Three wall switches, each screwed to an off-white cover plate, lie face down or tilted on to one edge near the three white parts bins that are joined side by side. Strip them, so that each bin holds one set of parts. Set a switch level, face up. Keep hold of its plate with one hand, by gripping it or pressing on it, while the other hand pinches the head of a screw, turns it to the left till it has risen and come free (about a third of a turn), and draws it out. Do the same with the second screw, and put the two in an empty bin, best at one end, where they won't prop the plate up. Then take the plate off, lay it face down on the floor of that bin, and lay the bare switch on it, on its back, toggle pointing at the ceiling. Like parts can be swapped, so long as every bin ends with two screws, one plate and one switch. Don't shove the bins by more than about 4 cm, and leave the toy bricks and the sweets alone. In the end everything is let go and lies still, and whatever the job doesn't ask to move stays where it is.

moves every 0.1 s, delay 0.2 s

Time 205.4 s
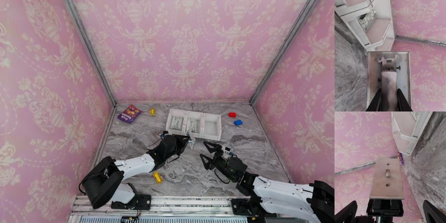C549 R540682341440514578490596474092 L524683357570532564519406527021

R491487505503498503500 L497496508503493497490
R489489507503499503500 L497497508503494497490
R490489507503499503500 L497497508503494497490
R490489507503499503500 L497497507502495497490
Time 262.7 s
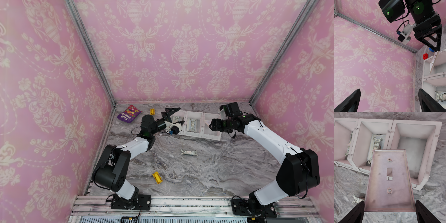C549 R566687378479585547597523502070 L515654375589490544528589464080

R511504535506516489490 L489509515485492497500
R510503529506514490490 L487511515483491496500
R510499523506513492490 L486512516481490496500
R507495519506510493490 L482515518478488495500
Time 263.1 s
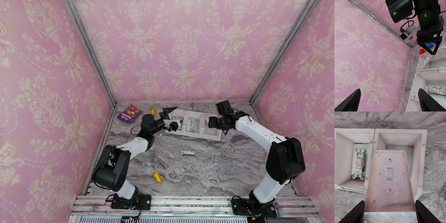C549 R569693385494587548599512490070 L512658379585496553533581452080

R504494514505507495490 L480516519477487494500
R503493509505505497490 L479517518477486493500
R503492508505504497490 L479517517478486493500
R502492508505504498490 L478517515478485493500
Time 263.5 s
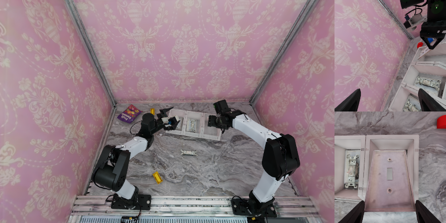C549 R570694388500587550598509484070 L507664385577507563544566439080

R502492508505504498490 L477517514478484493500
R501492507504503498490 L476518513479484493500
R500494506503502499490 L475518511479483493500
R500497504 L474518510480483493500
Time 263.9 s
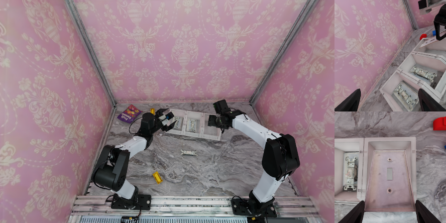C549 R571692389503586552598507482070 L501671390567519572557548434080

L473517508481482492500
R500502500 L472517507482482492500
L472516506482481492500
L471516504483481493500
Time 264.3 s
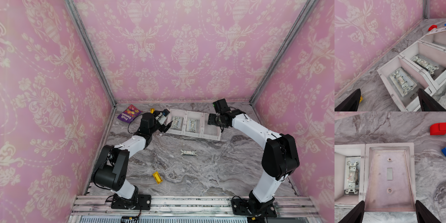C549 R571692390504585553598507481070 L494679393554532578572530437080

L471516502483480493500
L470515500484480493500
L472513499486480494500
L478507499490485495500
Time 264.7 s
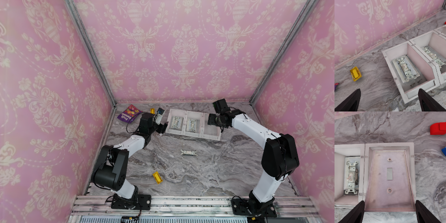C549 R571692390504585553598507481070 L486687393540545580585514449080

L481503499493487496500
L483500499495489496500
L484499499496490497500
L487497499497492497500
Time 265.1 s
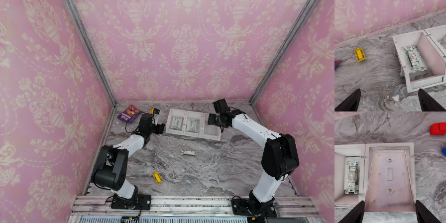C549 R571692390504585553598507481070 L479692393529554579592506462080

L489495500498493498500
L492492501500495498500
L492492501500495498500
L492493501500495498500
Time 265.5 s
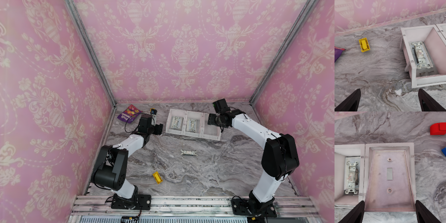C549 R571692390504585553598507481070 L476694392523558578595503469080

L491493501499495498500
L493492501501496498500
L495491501
L497491501
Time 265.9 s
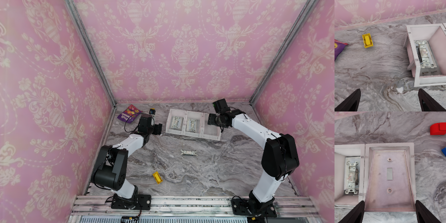C549 R571692390504585553598507481070 L474695392520561577597501475080

L498491501
L499491501
L499492501
L500494501
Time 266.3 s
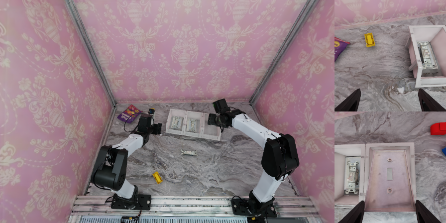C549 R571692390504585553598507481070 L473695392519560578597500476080

L501497501
hold
hold
hold
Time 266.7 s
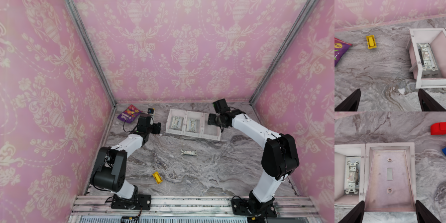C549 R571692390504585553598507481070 L473693392519559578597500476080

R500504501
R500508502499500499490
R499518505497500499490
R499526507495500498490
R499530510494500498490
R499530511495501498490
R499526511496501498490
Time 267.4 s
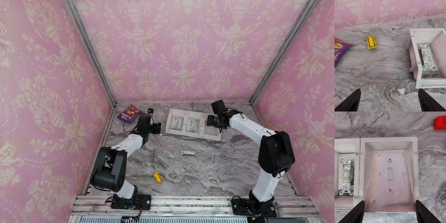C549 R570700391506588547598504481070 L473693392519559579597500476080

R499523510496501499490
R500517509498501499490
R501513507498501499490
R501509504
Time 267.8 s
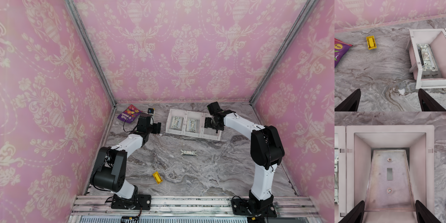C549 R569708394508591542598501481070 L473693392519559579597501476080

R502506504
R502505502
R502504501
R502504501
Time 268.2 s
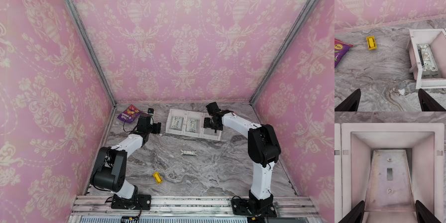C549 R569710395508591541598500481070 L473693392519559579597501476080

R502504501
R502504501499500500514
R502504500499500500505
R502504500
R501501500500500500495
hold
